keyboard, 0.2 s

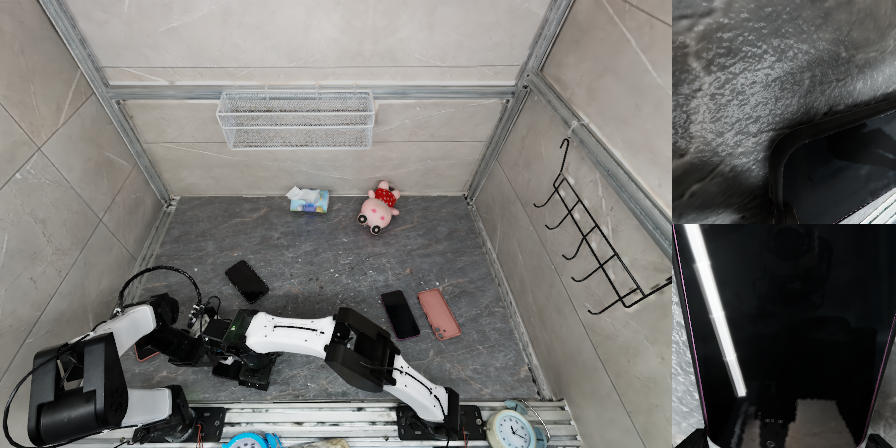R -177 863 235, 2 100 -1, 17 1 98, 72. L -321 870 254, 50 86 -10, 85 -51 -15, 4. Camera 888, 0 77 64, 100 0 0

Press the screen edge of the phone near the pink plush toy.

R> s1 x10 L> a1 x4
